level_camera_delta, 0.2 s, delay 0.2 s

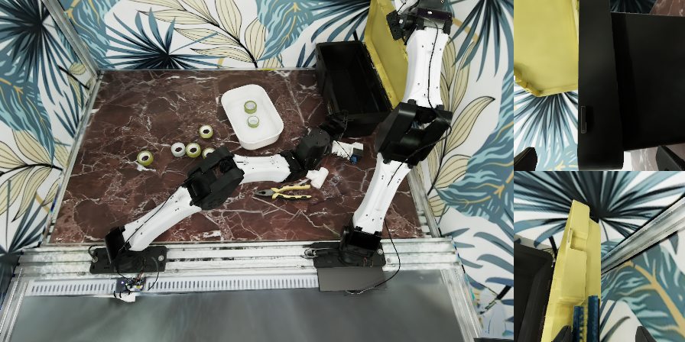R 414 499 760, 23 49 84, 83 -55 9, 45. L 266 723 560, 61 6 79, -4 100 -5, 89. Camera 842, 1 88 47, 100 -1 0

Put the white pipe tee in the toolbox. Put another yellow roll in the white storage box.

R476480442499504506499 L487479487500500500501
